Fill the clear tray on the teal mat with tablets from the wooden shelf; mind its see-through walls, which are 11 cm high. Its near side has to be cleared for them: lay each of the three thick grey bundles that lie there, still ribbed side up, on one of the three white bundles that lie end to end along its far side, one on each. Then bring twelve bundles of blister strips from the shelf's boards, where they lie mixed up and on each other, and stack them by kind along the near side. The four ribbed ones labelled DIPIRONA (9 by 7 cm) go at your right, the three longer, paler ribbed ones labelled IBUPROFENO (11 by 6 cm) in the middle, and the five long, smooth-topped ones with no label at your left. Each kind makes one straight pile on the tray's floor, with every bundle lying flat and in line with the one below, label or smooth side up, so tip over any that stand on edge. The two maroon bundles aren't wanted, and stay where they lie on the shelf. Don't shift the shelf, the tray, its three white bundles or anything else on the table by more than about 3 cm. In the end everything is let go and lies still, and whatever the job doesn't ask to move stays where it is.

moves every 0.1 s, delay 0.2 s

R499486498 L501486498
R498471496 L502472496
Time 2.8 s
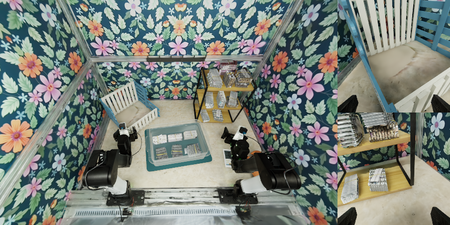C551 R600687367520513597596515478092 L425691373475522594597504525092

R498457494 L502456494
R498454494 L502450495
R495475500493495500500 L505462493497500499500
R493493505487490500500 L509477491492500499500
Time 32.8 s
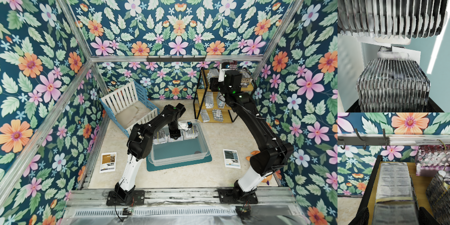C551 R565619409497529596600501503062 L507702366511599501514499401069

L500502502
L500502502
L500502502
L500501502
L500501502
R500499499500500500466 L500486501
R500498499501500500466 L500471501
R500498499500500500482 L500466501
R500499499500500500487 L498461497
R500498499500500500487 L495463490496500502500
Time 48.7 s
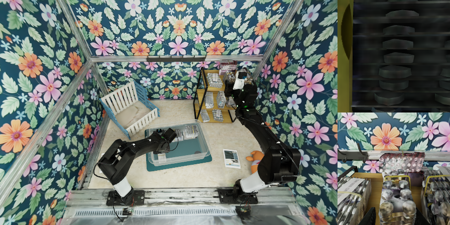C551 R586622410496500600600500504045 L484713345493595531599502516041

R502503504 L504500503
R503505502 L503499502
R502504501 L501499501500500499518
R501504501 L499499499499500500518
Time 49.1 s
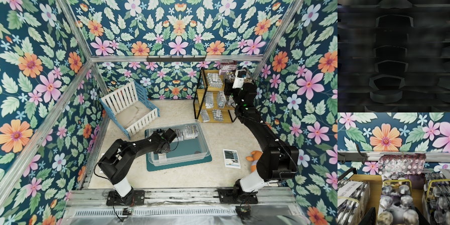C551 R586621411496499600600500504045 L485713346494594533599500516041

R500506501 L498499497498500500512
R500506501 L498499496
R500506501 L498499496
R500506501 L498499496
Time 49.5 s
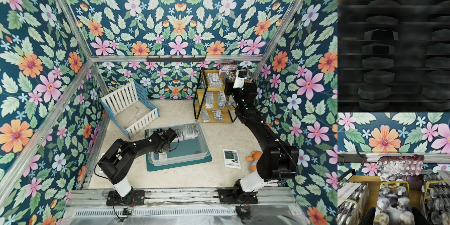C551 R586621411497498600600500503045 L485713347495594533599499517057

R500506500 L499499497
R500505500 L500498498
R500505500 L501498500
R500505500 L501498501
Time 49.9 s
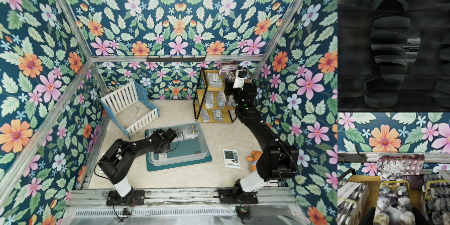C551 R586621412496499600600500504045 L484714345494595531599501516057

R500504500 L501497502
R500503500 L501497502
R500501500 L501497502
L502497502
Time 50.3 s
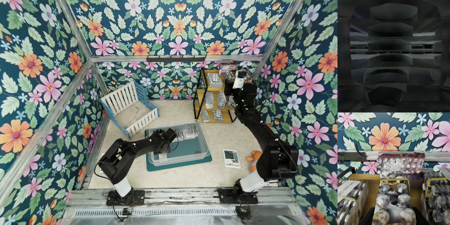C551 R586622412496500600600500504045 L484714345494595531599501516057

L501497502
L501498501
hold
hold
R500500500500500500466 L500484500
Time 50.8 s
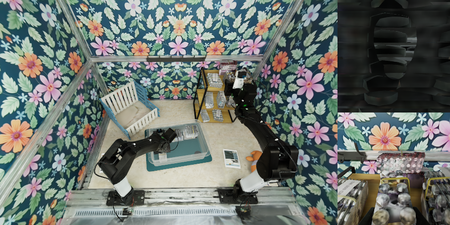C551 R586622412496500600600500504045 L485713346495595531599500516057

R500500500500500500466 L500469500
R500500500500500500481 L500465500
R500500500500500500482 L499462498
R500500500500500500482 L495464494498500503500
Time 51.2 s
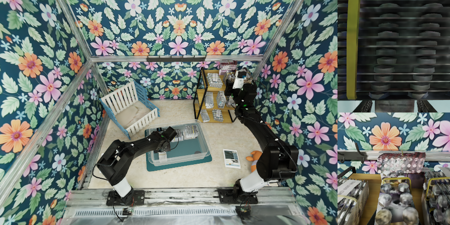C551 R586622412496500600600500504030 L486705347497594533599497517057

R500500500500500500482 L494477493497501504500
L494477493497500503500
L493478493497499502500
R501489499 L496474495497499501534
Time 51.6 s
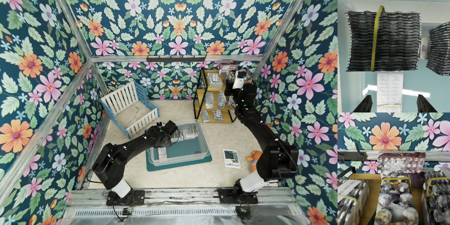C551 R586622412496500600600500504030 L486695347497594534599497517057

R501478497 L498472497498498499534
R500474488500499496490 L498474498498497498518
R499470478501498491490 L498478497497496498500
R494474464503497485490 L499480497497496497500
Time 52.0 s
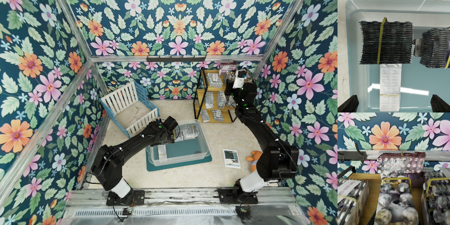C551 R587621412496501600600500504030 L486686348498594533598496517091

R491472452505495480490 L500481498497496496500
R486478446507494476490 L500483498497495496500
R483484447507493474490 L501484499497495496500
R485489462506494479490 L501490498497496497500
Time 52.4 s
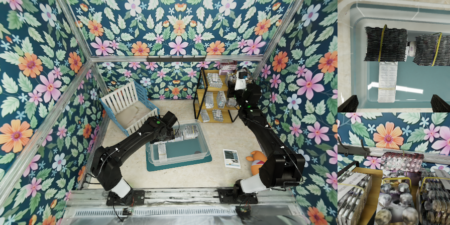C551 R586619401494502600599486507030 L487678349501594533597492521091

R481494465506494478490 L501491499497496498500
R478498463506494477490 L501492499497496498500
R480498467506495480490 L502494500498497498500
R478495467508495480490 L502495501497496497500
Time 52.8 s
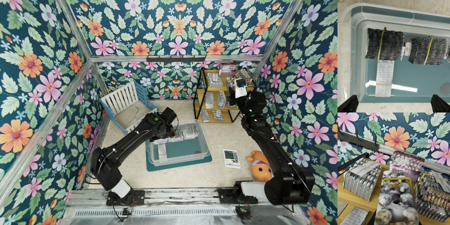C551 R582622390489503599593466512030 L487672349504594533596488524091

R475501469508495479490 L502495502497496497500
R477502472507496481490 L503494503497496498500
R476499473509497481490 L504495503497496498500
R476495474511498480490 L504497502496496498500
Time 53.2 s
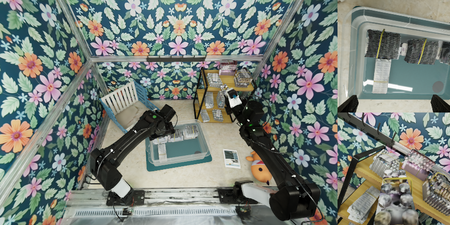C551 R574628381481505598584449519030 L487668350507594534595483527091

R477495476511498482490 L504500502496496498500
R476497477511498481490 L504498503496496498500
R476498478512498481490 L504497503497496498500
R477497479512498483490 L504498504497496498500
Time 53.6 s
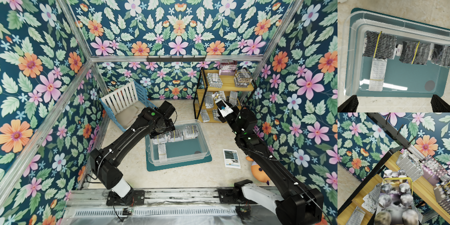C551 R565634375477506597572434521030 L488664350509594534593480530091

R476498480513498483490 L504498503497496498500
R475497481514499483490 L505498504496496498500
R476495482514499484490 L505498504496496498500
R475495482514499484490 L505498504496496498500
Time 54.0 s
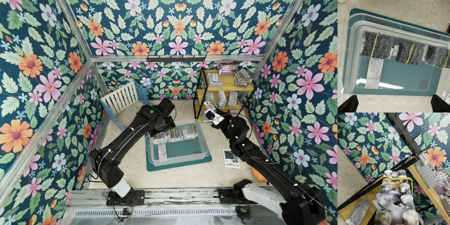C551 R554641369471507596556420523030 L489659351511593534591476533091

R476495484514500484490 L505499504496496498500
R476497486513500485490 L505500504497496498500
R474501487512500484490 L506500504497496498500
R473503488513500484490 L506500504497496498500
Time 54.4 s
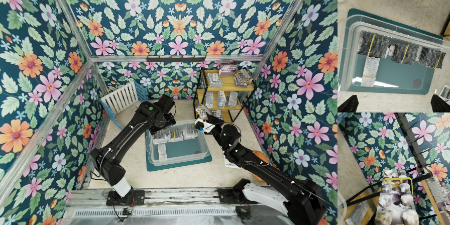C551 R544647364466506594539410519030 L490655352514593535589473536091

R475501488512499486490 L506500505497496498500
R474501488513499486490 L506501505496496498500
R473499488514499486490 L507502506496496498500
R474497489513499487490 L507503505496496499500
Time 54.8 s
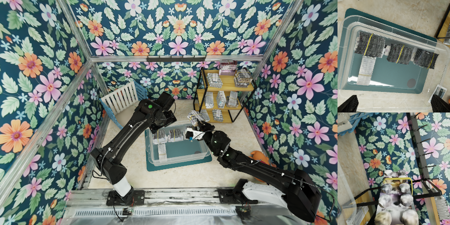C551 R534654360463507593521403515030 L491652353516592536587470539091

R473499489513499486490 L508505505496496499500
R472498489514499486490 L508505504496497499500
R474498489513498488490 L509506504496497499500
R473499489513498488490 L510508503496498500500
